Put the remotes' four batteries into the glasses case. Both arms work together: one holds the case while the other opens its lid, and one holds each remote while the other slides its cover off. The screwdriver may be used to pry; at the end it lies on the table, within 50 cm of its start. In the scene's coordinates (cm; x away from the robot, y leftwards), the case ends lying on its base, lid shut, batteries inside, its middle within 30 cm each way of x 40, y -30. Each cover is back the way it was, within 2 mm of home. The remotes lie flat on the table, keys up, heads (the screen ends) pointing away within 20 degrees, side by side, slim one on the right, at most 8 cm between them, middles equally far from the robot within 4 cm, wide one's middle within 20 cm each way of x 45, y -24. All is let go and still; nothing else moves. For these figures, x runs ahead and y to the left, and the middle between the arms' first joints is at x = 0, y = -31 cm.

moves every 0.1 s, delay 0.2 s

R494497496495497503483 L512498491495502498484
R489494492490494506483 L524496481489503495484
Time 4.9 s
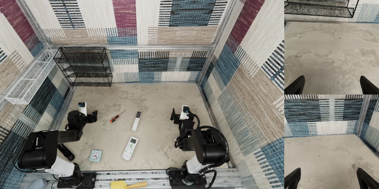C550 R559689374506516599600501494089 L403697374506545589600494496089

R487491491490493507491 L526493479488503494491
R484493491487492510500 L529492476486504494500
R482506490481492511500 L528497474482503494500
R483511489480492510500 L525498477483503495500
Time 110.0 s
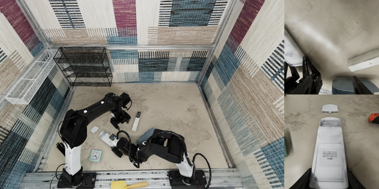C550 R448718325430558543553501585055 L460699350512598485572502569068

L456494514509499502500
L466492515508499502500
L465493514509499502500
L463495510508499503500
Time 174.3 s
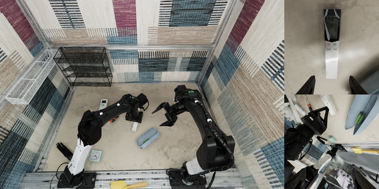C550 R512661339424564492552554434076 L483701357501600505597500477057

hold
hold
hold
hold
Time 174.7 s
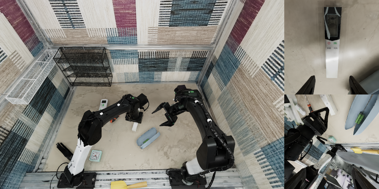C550 R512661339424564492552554434076 L483701357501600505597501477057

L500511501497501501500
L500520501494501502500
L499526500492502502500
L498523497492502501500
L499516497494502500500
L499510499497501498500
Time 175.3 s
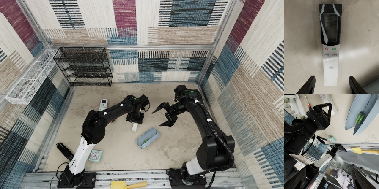C550 R512661339424564492552554434076 L484708357497600500597503476057

L499509500
L499510500
L497513499
L497514499
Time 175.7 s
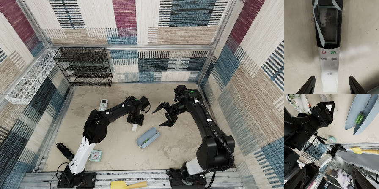C550 R512661339424564492552554434076 L484710357498600499597502475057

L497515498
L497512499
L497510498497501500500
L497508498497501500500
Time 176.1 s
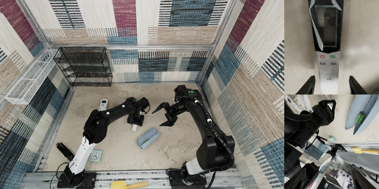C550 R512661339424564492552554434076 L484712357498600500597502475057

L496506498
L497504499
L497503499
L497503499
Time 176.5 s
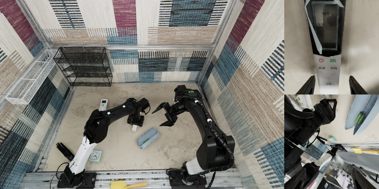C550 R512661339424564492552554434076 L484714357498600499597502475057

L498503498
L499502498
L499501498
hold
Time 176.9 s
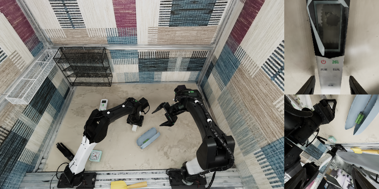C550 R512661339424564492552554434076 L483714357498600497597501475057

L500500499500500500460
L500499500500500500460
L501499501501500500478
L501499501501500500490
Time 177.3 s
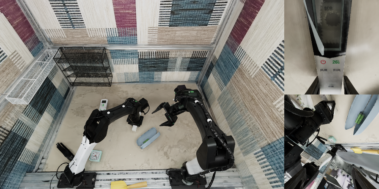C550 R512661339424564492552554434076 L483715357498600497597501474028

L500499500501500500490
L500499500500500500489
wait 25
L501484501
L500469501501500499490
L500462501
L492458498503503493490
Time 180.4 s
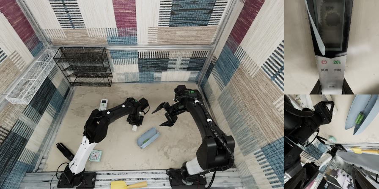C550 R512661339424564492552554434076 L484712358499600498597500475028

L485454496506506487490
L480456496510509482490
L484461502514511479490
L491471507517512477490
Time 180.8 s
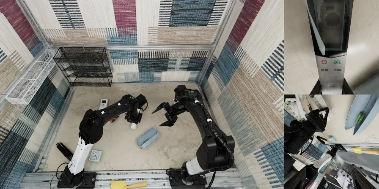C550 R512661339424564492552554434076 L478701355506600500596494471028

L496480508518514477490
L497482508520514478490
L498479510523515478490
L500475512526515479490
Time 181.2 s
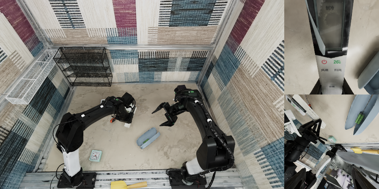C550 R512661339424564492552554434076 L471696354524597511590482461028

L501473514528515479490
L502473515529514480490
L501474515529514481490
L501474516531514483490
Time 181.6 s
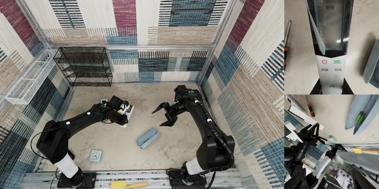C550 R512661339424564492552554434076 L465693354540588525582477448028

L502472516532514484490
L502471516534514485490
L502470516535514486490
L502470516536514487490
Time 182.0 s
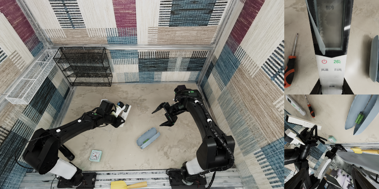C550 R512661339424564492552554434076 L461692355554575539573482434028

L502469516537513488490
L503468516538513489490
L503466516539512490490
L502465516540512491490
